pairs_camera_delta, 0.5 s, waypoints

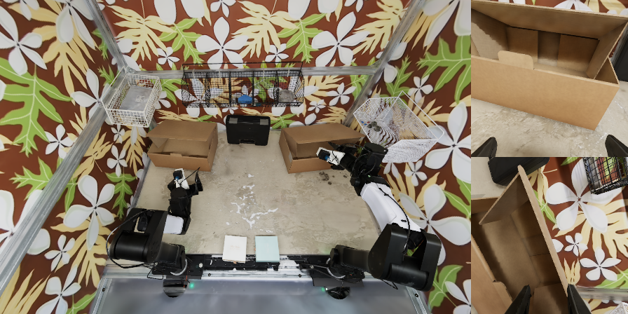R 393 -37 804, -29 -52 81, 27 -85 -45, 34. L -224 92 887, -11 -67 74, 99 -17 -1, 95. Camera 878, -4 -59 -80

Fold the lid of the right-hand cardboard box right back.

R: position x=+0 y=-13 z=+14 rotation rx=-0.6 ry=+7.2 rz=-18.5 grip=-1
